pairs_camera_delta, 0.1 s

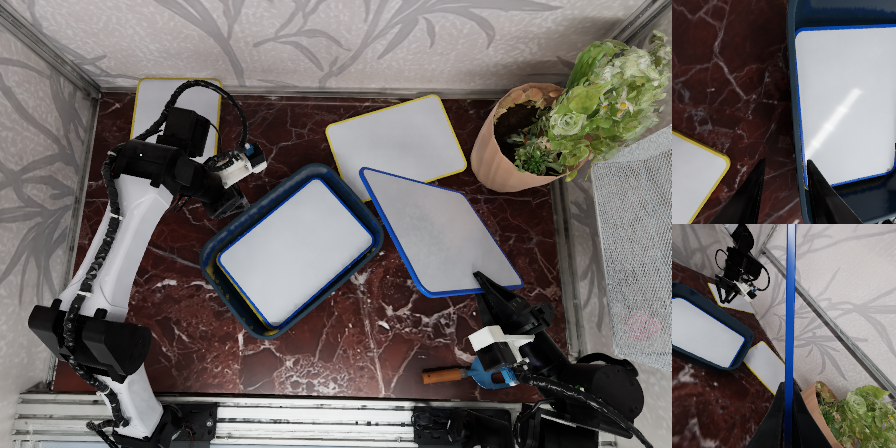R 209 84 531, -56 -79 26, 57 -59 -57, 5. L -200 -54 744, 32 15 94, 55 77 -31, 38. Camera 828, 0 -20 -98

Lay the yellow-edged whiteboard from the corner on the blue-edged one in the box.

R: position x=+0 y=+0 z=+0 grip=-5 | L: position x=-70 y=-17 z=+3 rotation rx=+8.5 ry=-5.6 rz=+12.7 grip=+1
